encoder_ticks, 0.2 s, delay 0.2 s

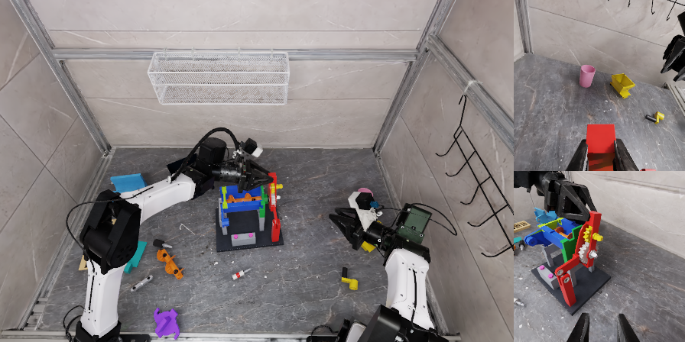R joints -30 66 39 -23 -72 -49, 288 -287 217, 65 72 -24, 74 -67 -1, 24. L joints -31 123 93 6 54 5, 416 -104 217, 5 -97 -22, -96 -11 24, 22. Camera -115 -77 873, 65 1 -76, 1 -100 0
1707,2795,2491,1781,1233,1494,24,1692,3447,3108,2122,2661,2100,22

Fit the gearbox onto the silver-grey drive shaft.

1707,2795,2491,1781,1233,1494,24,1671,3410,3055,2153,2607,2184,0
